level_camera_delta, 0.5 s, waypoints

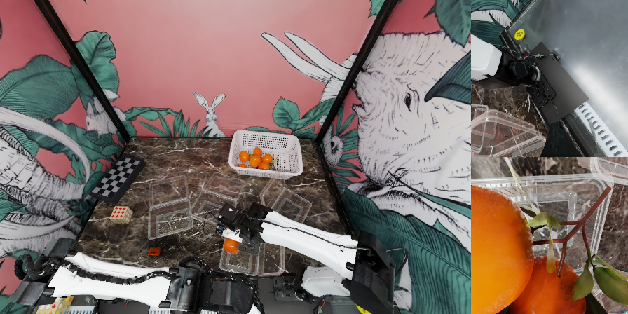R 63 697 188, 6 99 12, 23 -13 96, 53. L 73 628 5, 71 70 -11, -51 39 -77, 0. Camera 798, 1 77 64, 100 -1 0

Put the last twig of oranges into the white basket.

R509492494498500496496 L500500500500500500500
